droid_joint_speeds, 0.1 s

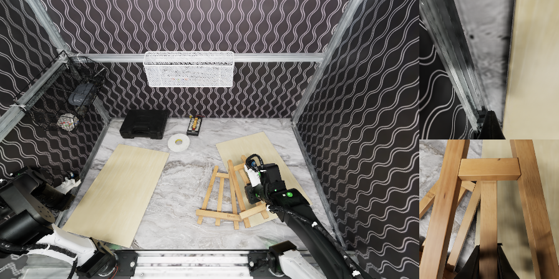R joints 15 56 37 -37 -3 -5, 249 -226 113, 53 21 -82, 35 -94 -1, 18. L joints 48 97 60 -49 -1 60, 196 534 37, 2 7 -100, -20 -98 -8, 0. Camera -56 -62 800, 63 0 -78, 0 -100 0

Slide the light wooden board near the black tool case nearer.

[0.01, 0.00, 0.03, -0.01, 0.02, 0.08, 0.96, 0.07, 0.03, -0.21, 0.25, 0.10, 0.07, 1.00]
